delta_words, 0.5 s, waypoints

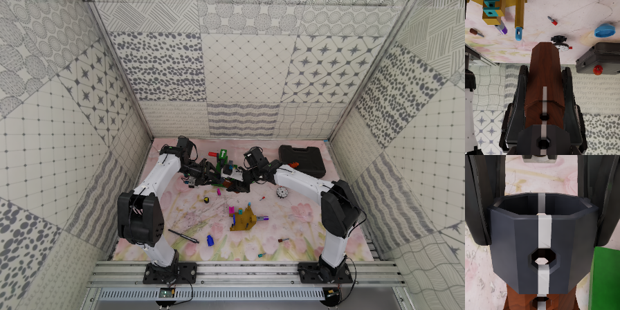R -2 731 426, -76 65 0, 1 0 100, 32. L -51 672 426, 83 55 -1, -1 2 100, 34. Camera 888, 1 77 64, 100 -2 0

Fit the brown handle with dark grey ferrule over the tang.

R close 32 L right 2 near 1 tipaway 1 tipleft 1 close 34
